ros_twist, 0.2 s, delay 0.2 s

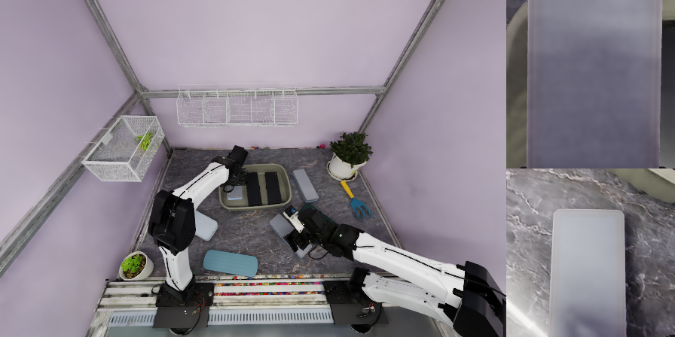R 200 -107 84, 43 35 -83, 64 -77 0, 89. L 425 142 119, 41 3 -91, 7 -100 -1, 68. Camera -53 57 795, 63 0 -77, -1 -100 -1

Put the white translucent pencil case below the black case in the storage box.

right_twist: {linear: {x: -0.001, y: -0.002, z: -0.076}, angular: {x: 0.00, y: 0.00, z: -0.01}}
right_gripper: {position: 0.089}
left_twist: {linear: {x: 0.002, y: 0.000, z: -0.110}, angular: {x: 0.02, y: -0.02, z: 0.05}}
left_gripper: {position: 0.027}
